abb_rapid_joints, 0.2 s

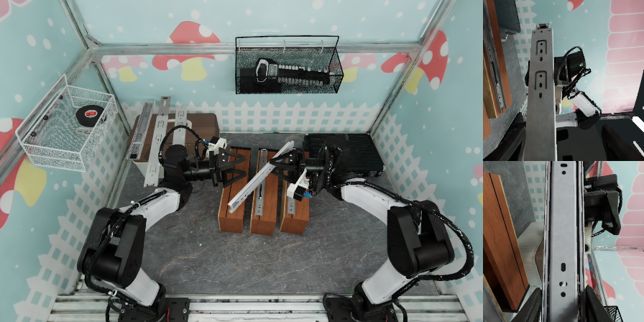R joints 15 95 59 23 -69 -100, 356 -51 250, 11 99 -9, 5 9 99, 41. L joints -16 91 51 47 69 -92, 329 51 281, 9 -100 4, -7 4 100, 72. Camera -127 57 873, 63 -1 -78, 0 -100 1
T_ROB_R: MoveAbsJ [15.1,95.2,58.8,23.5,-69.3,-99.7], vmax, fine, tool0;
T_ROB_R: g_MoveTo 40.6;
T_ROB_L: MoveAbsJ [-16.3,91.3,51.2,46.8,69.4,-92.3], vmax, fine, tool0;
T_ROB_L: g_MoveTo 72.2;

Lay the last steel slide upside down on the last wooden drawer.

T_ROB_R: MoveAbsJ [15.0,94.2,60.5,30.1,-72.7,-97.4], vmax, fine, tool0;
T_ROB_R: g_MoveTo 0.0;
T_ROB_L: MoveAbsJ [-16.5,92.2,50.5,50.5,71.1,-94.8], vmax, fine, tool0;
T_ROB_L: g_MoveTo 72.4;
